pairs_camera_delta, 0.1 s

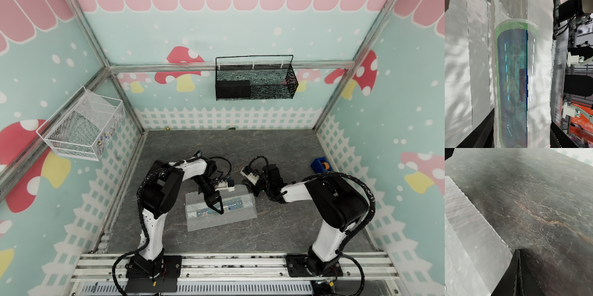R 115 178 866, -66 4 75, 55 -66 52, 0. L -11 272 759, 50 85 14, 14 8 -99, 54. Camera 796, 0 -63 -77

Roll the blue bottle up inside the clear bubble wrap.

R: position x=-11 y=+13 z=-23 rotation rx=+0.5 ry=-3.4 rz=-1.0 | L: position x=+2 y=-8 z=+11 rotation rx=+1.9 ry=-0.6 rz=-2.1 grip=-11
